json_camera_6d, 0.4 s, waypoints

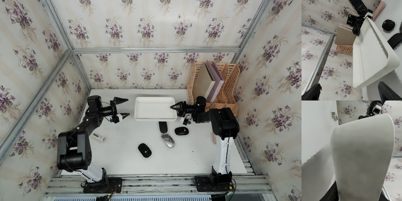R 139 59 914, -100 1 -1, 0 -65 -76, 41. L -142 42 819, 95 -17 25, 3 88 48, 89. Camera 895, 0 -64 -77
{"right": {"position": [0.139, 0.059, 0.914], "rotation": [0.012, 0.761, -0.649, 0.003, -0.649, -0.761], "gripper": 0.041}, "left": {"position": [-0.142, 0.042, 0.819], "rotation": [0.306, 0.447, -0.840, 0.031, 0.878, 0.478], "gripper": 0.089}}

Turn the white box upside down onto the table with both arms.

{"right": {"position": [0.139, 0.059, 0.914], "rotation": [0.012, 0.762, -0.648, 0.003, -0.648, -0.762], "gripper": 0.028}, "left": {"position": [-0.150, 0.043, 0.875], "rotation": [0.237, 0.625, -0.744, 0.019, 0.763, 0.646], "gripper": 0.089}}
